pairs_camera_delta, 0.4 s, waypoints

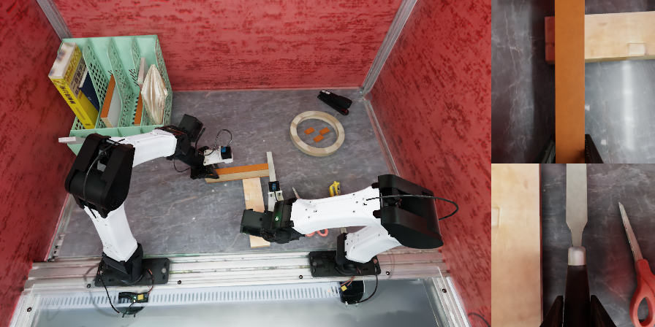R 101 166 837, 9 2 100, 99 -14 -8, 22. L -101 32 921, 53 43 73, 6 84 -54, 22. Camera 848, 1 -53 -85

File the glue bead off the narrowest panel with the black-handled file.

R: position x=+2 y=+16 z=-14 rotation rx=-0.6 ry=-3.9 rz=+3.9 grip=-22 | L: position x=+2 y=+1 z=-1 rotation rx=+0.1 ry=+0.4 rz=+0.2 grip=-22
